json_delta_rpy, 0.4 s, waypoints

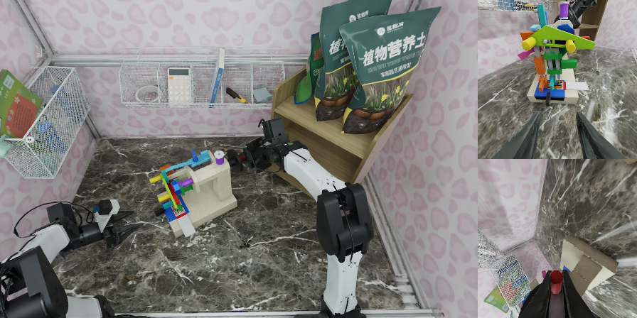R 480 -70 169, 47 59 -66, -58 -35 -73, 16. L 272 270 130, 51 -80 -30, -84 -54 -1, 49. Camera -122 -55 879, 64 0 -77, -1 -100 -1

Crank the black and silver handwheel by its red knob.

{"right": {"position": {"x": 21.7, "y": 10.7, "z": 31.4}, "rotation": {"roll": 1.4, "pitch": -3.8, "yaw": -1.1}, "grip": 0.10}, "left": {"position": {"x": 0.0, "y": -0.2, "z": 0.3}, "rotation": {"roll": -0.1, "pitch": -0.1, "yaw": 0.0}, "grip": 0.53}}
